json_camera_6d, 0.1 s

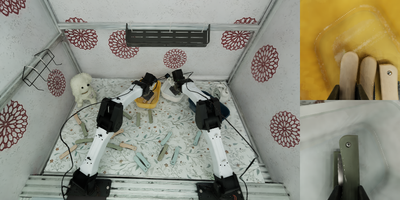R 191 -87 1037, 7 -1 100, 74 -67 -6, 25. L -30 -43 1008, 1 8 100, 78 62 -6, 22. Camera 792, -1 -63 -77
{"right": {"position": [0.191, -0.087, 1.037], "rotation": [-0.674, -0.738, 0.038, 0.736, -0.675, -0.055], "gripper": 0.025}, "left": {"position": [-0.030, -0.043, 1.008], "rotation": [0.621, -0.782, 0.053, 0.783, 0.619, -0.056], "gripper": 0.022}}

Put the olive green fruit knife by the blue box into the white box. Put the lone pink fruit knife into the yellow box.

{"right": {"position": [0.191, -0.087, 1.036], "rotation": [-0.674, -0.738, 0.034, 0.736, -0.675, -0.060], "gripper": 0.046}, "left": {"position": [-0.030, -0.043, 1.008], "rotation": [0.622, -0.782, 0.053, 0.783, 0.619, -0.056], "gripper": 0.046}}
